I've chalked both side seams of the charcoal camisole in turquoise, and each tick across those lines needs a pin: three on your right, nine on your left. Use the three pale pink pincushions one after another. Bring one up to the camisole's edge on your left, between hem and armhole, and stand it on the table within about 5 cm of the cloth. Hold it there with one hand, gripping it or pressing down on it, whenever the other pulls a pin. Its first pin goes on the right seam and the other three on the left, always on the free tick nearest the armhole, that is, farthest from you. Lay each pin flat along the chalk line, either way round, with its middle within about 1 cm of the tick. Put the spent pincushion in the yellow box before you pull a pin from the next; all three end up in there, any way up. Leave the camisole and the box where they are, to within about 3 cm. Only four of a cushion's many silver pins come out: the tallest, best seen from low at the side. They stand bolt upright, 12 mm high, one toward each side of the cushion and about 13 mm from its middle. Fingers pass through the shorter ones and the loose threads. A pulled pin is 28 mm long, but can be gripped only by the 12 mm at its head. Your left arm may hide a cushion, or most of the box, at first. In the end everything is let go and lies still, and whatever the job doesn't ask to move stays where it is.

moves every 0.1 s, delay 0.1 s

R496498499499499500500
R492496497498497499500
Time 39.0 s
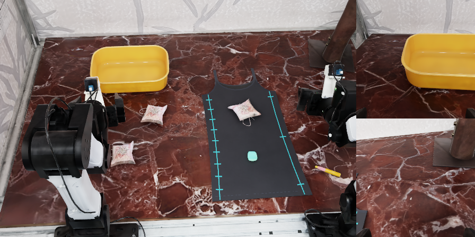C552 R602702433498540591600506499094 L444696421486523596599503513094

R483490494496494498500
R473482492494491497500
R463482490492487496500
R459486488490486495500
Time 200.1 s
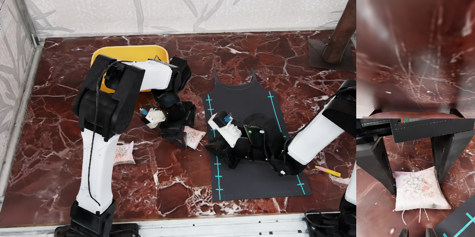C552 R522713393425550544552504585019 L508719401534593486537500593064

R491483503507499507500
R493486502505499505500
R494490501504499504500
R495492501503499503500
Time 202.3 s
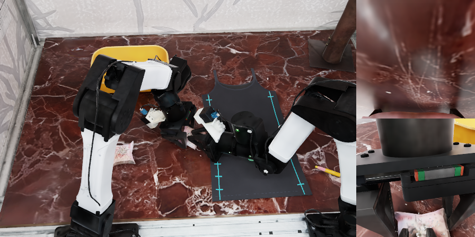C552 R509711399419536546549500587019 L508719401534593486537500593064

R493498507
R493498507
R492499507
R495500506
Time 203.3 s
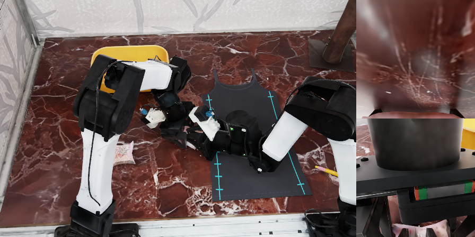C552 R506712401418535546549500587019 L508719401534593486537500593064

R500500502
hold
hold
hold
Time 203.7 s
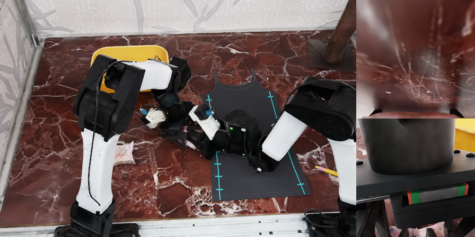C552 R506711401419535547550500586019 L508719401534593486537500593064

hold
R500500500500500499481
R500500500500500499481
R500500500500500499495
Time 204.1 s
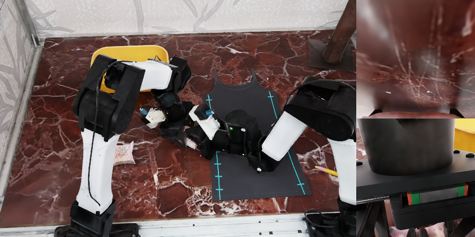C552 R506711402419535548551500586003 L508719401534593486537500593064

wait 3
R500496499
R501491499
R503484497
R505477496
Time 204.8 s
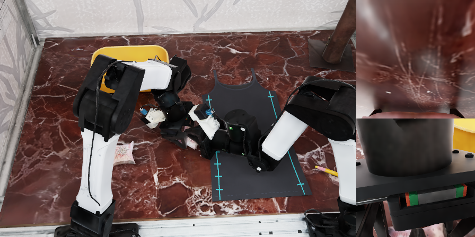C552 R506711402420536548551500586000 L508719401534593486537500593064

R512477493497501499500
R519483490494504497500
R523494489487508494500
R523503490482511491500
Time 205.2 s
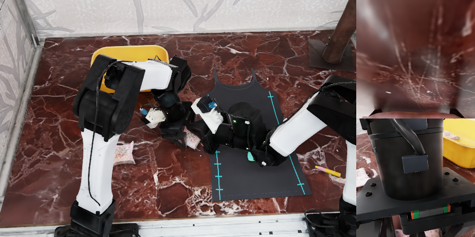C552 R508703400420536548552502585000 L508719401534593486537500593063

R522509492478514489500
R522511493477516488500
R520509495477517488500
R521508496477517488500
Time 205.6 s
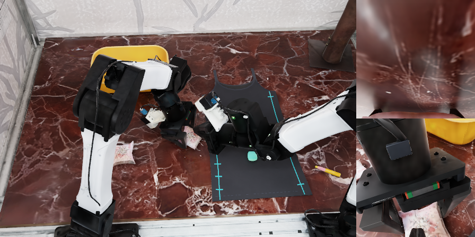C552 R512703397430552548562512578000 L508719401534593486537500593063

R522508496476517488500
R523508495476518487500
R523508493476518487500
R523507493477518487500
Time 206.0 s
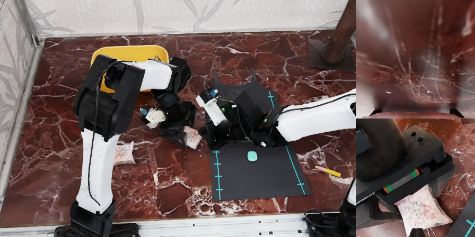C552 R516704397443570544574521564000 L508719401534593486537500593063

R524507492477517488500
R524509491477517487500
R525512491476517486500
R525515491475517486500
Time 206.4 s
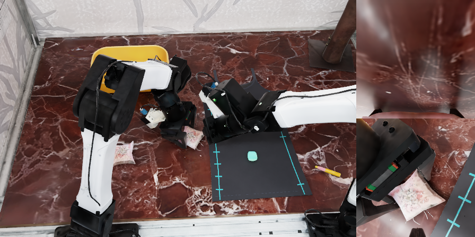C552 R519702395456582536585524547000 L508719401534593486537500593063

R526516490474517486500
R527516490474517486500
R525516489474517486500
R524517489475516487500
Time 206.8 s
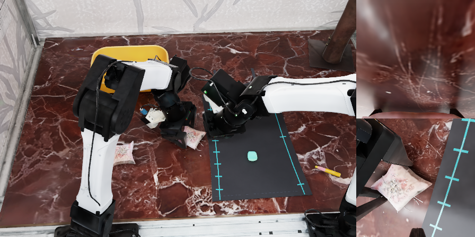C552 R522704395469592525592523531000 L508719401534593486537500593063

R519520491480512489500
R516522492486509492500
R512521494490506494500
R508517497493504496500
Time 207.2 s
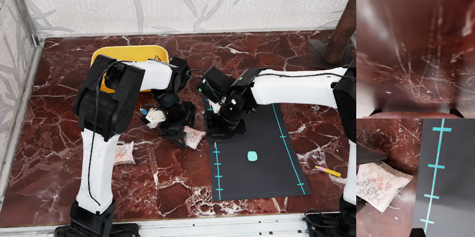C552 R525709394480597511597518515000 L508719401534593486537500593063

R507513499495503497500
R507512500496503498500
R506511500497502499500
R506513500497502499500
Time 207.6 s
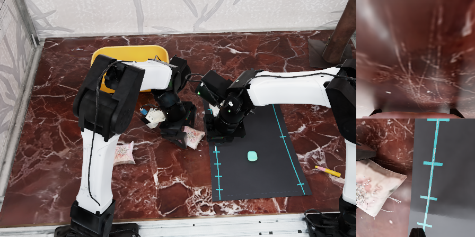C552 R526711393482598508598517513000 L508719401534593486537500593063

R507516499497502498500
R508516498497502498500
R510514498497502497500
R509511498497502498500
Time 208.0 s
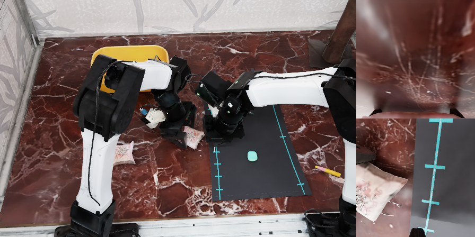C552 R525713394481598508598518513000 L508719401534593486537500593063

R509510498497502498500
R509510498497502498500
R510510497497502497500
R509508498497501497500
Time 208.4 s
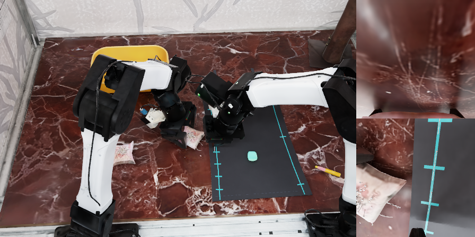C552 R525714394481598508598518512000 L508719401534593486537500593063

R505505498
R503503499
R502501498
R502501498
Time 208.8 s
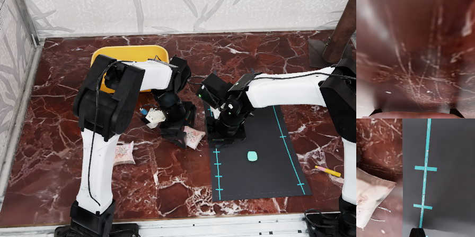C552 R527715394483598507598517511000 L508719401534593486537500593063

R502500499
hold
hold
hold
hold
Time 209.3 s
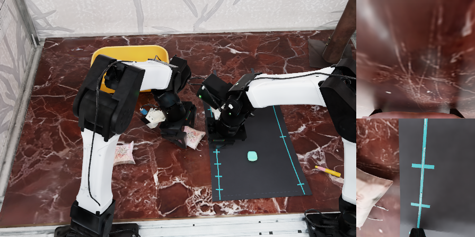C552 R527716393483598506598516511000 L508719401534593486537500593063

hold
R499499500500500501514 L498493499
R499499500500500501512 L495485499
R499495500500500501509 L491471504502503501490
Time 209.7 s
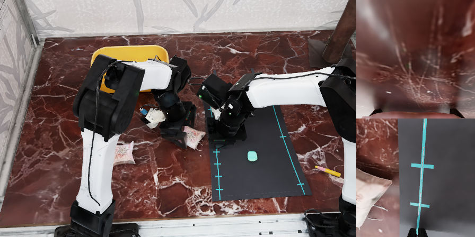C552 R527716393483598506598516511008 L507719401534593486537501593063

R500491499 L489458509505506502490
R500489499 L495456513507507500490
R500480499 L501452524514513498490
R500471499 L503451530517518498490
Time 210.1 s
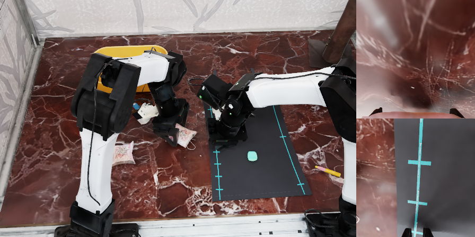C552 R528716392485599504598515510013 L501714401524595481538509592063

R498466500502500502500 L502449536520521500490
R496464501503500504500 L501450539522523501490
R496472502503500504500 L499455536521524502490
R497480501503500503500 L498459535520525503490
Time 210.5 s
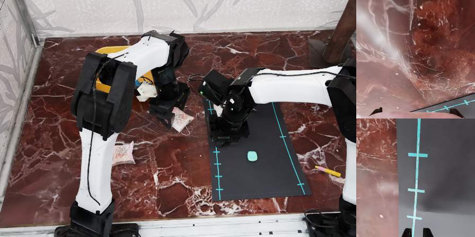C552 R529711392485599504598514510013 L498704409515598490553501585063

R496484501503500502500 L498459537520525503490
R495485502503500503500 L498458539521525503490
R495485503503500503500 L498458541521525503490
R494484504503500504500 L497459542521525503490
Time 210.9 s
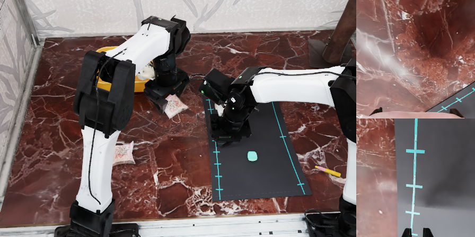C552 R530710391486599503599513510013 L494698416505600498568498574063

R494485504503500504500 L496461546522526503490
R496489503502500503500 L495462548522526504490
R498495501 L493463552523526504490
L493464555524526504490
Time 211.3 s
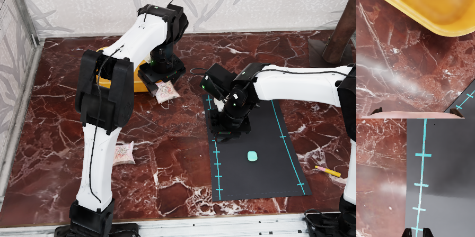C552 R528706392483598506598517511013 L488692426496599510583498555063

R500502499 L499468545520520500490
R500502500 L500470548521520500490
L500471554522521499490
L501471553522519499490
